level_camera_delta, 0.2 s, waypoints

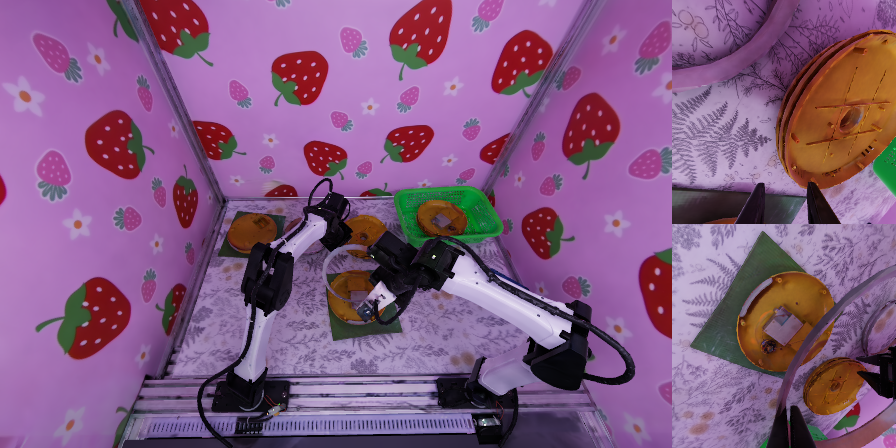R 116 660 326, -25 94 24, -68 -34 65, 3. L 25 791 571, 31 91 28, 70 -41 58, 28. Camera 874, 0 77 64, 100 0 0

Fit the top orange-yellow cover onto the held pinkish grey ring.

R500501500499499499498 L500507503501499501501
